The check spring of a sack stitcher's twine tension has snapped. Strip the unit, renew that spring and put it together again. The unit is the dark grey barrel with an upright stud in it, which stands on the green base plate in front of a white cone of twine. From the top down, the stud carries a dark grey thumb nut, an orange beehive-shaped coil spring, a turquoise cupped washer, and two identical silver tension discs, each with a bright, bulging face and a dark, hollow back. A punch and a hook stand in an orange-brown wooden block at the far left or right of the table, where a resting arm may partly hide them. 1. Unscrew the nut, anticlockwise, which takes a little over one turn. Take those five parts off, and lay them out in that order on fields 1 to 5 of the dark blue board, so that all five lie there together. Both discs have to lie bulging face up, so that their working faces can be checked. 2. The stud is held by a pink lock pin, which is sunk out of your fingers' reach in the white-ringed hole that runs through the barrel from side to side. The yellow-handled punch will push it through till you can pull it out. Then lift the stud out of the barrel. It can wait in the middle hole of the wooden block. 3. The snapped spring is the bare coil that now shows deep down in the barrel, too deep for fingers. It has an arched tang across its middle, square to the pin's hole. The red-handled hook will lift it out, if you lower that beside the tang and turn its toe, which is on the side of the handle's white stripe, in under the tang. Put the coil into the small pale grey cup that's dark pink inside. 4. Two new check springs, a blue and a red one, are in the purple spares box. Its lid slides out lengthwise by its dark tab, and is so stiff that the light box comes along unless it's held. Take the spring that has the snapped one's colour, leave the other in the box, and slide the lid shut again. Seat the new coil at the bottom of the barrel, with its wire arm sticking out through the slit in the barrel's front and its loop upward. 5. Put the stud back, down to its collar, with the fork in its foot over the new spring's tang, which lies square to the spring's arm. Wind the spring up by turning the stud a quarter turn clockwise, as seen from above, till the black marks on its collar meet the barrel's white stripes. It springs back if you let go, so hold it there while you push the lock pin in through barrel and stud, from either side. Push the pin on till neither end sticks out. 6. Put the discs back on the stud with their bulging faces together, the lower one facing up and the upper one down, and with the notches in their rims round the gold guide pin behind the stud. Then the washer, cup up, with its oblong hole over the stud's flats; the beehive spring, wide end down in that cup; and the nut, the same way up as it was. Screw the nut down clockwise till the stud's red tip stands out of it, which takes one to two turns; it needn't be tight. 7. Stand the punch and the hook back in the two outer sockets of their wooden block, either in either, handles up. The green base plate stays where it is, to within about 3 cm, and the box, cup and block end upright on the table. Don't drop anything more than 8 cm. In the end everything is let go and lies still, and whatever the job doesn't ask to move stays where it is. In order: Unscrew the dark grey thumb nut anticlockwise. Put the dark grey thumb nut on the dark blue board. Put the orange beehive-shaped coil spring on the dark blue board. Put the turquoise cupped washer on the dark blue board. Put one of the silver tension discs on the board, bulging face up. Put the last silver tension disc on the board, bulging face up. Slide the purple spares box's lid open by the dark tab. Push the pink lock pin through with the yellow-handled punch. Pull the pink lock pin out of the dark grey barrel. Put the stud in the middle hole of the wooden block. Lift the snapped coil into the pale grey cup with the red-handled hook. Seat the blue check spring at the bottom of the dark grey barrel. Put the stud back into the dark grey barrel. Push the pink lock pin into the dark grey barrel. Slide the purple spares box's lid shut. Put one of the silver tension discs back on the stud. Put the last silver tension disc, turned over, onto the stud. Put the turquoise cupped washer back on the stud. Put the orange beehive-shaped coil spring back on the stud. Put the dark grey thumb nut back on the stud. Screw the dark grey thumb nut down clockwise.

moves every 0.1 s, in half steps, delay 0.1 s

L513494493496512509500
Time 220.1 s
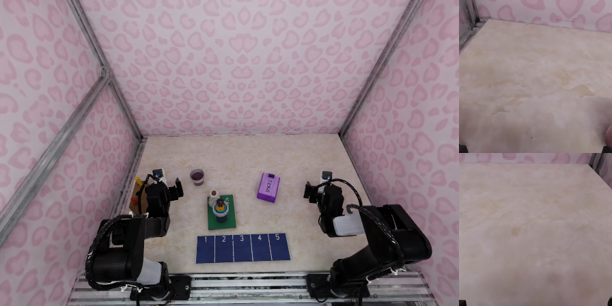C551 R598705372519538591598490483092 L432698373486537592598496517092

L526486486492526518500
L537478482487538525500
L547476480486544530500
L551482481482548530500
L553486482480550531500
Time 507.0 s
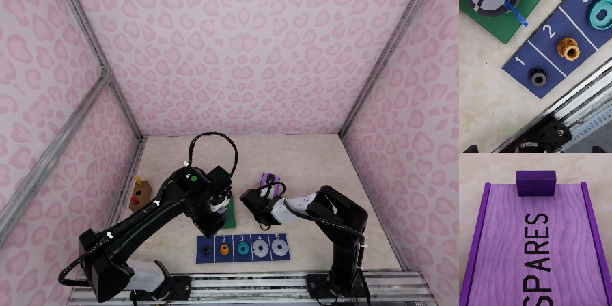C551 R542717366526558577595499469082 L480676314501600498571498430078

L496500509
L497500507
L501500506
L503500505
L503500505
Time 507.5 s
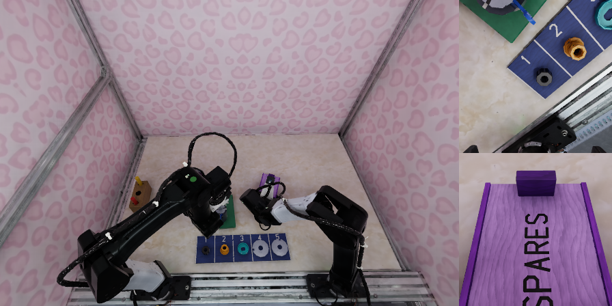C551 R542717366526558577595499468082 L479676314499600500572500430078

L503500503
hold
hold
hold
hold
R500500502500500502514
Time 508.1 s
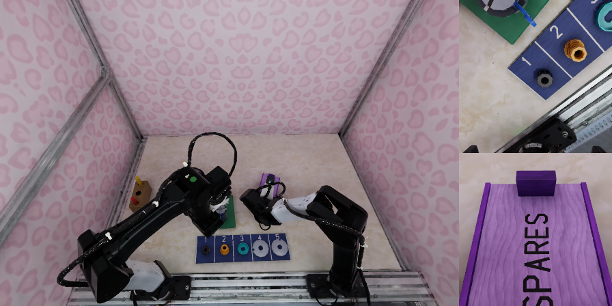C551 R542717366526558577595499468082 L479676315499600500572501430078

R500500500500500502511
R500500500500498502509
hold
hold
hold
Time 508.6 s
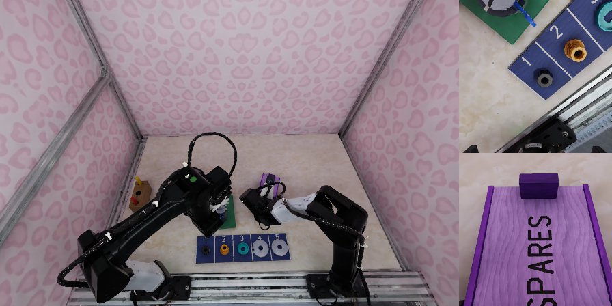C551 R542717367525557578595501468091 L479676315499600500572501430078

R503502497
R503504497
R502496489
R501486484497500497500
R500476482
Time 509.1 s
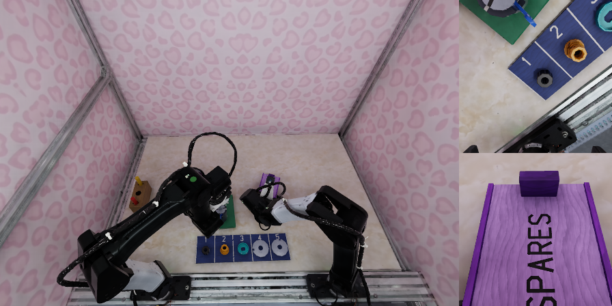C551 R542718366525558578595500469091 L479676315499600500572501430078

R498466480
R494456483
R495454485
R495444485
R493432485
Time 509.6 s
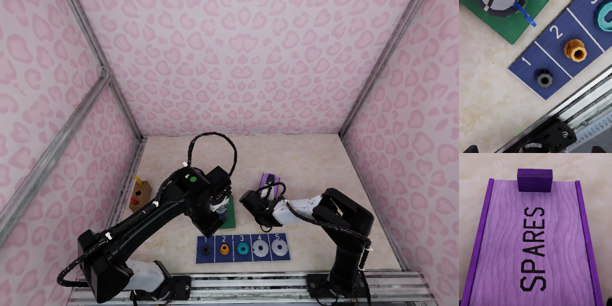C551 R542714363525559577595497470091 L479676315499600500572501430078

R496416493505504503500
R502408502505504503500
R535426511500500502500
R565448517496494501500
R560472514493494497500
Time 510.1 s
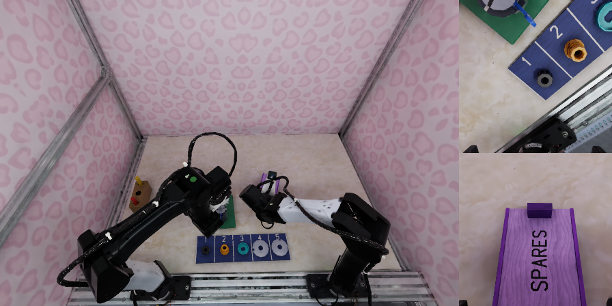C551 R544701363523559578596502471091 L479676315499600500572501430078

R565488515491488498500 L522510497
R555496517490480500500 L544520497
R567496518488476501500 L562532495498498500500
R545488519493482504500 L547528500498494500500
R536484523495478505493 L553530501500490498500
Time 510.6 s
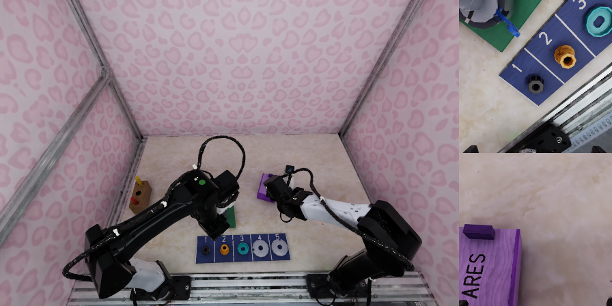C551 R562701366522565573596498473091 L486679314499600500570501429078

R537490521493474504493 L566532500500490498500
R560492522491474504495 L579542495500492500500
R545488519495480503500 L566536500500492500500
R537486521495476503495 L568530504501490496500
R537490521493472504500 L574526502501490496500
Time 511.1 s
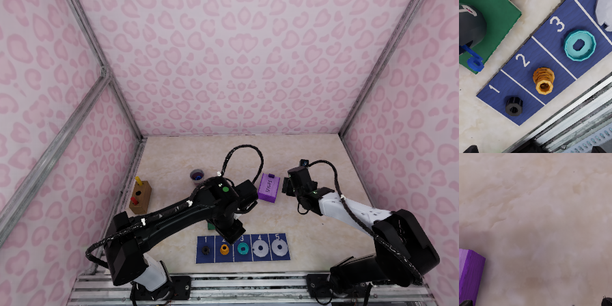C551 R572701369515570570598497481083 L496686312498600499572501430078

R558490524491472504500 L588532501501492496500
R543486519495476505500 L574526500501494496500
R529482518495474505500 L572526503501492496500
R523478520497474505500 L576526502501490496500
R536476523495474505500 L590532499501492496500
